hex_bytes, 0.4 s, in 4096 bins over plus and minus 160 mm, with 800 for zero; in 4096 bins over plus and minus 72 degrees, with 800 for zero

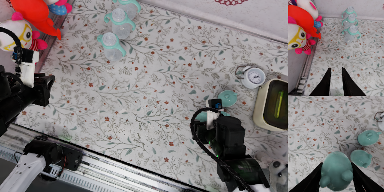R 219 652 63, -4 83 56, 100 0 6, 66. L -284 525 178, 17 71 69, 97 0 -24, 27. Camera 762, 1 97 23, 100 -1 0

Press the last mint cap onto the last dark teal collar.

5BCAB387878A7808DEBA4800800800800800800B2E
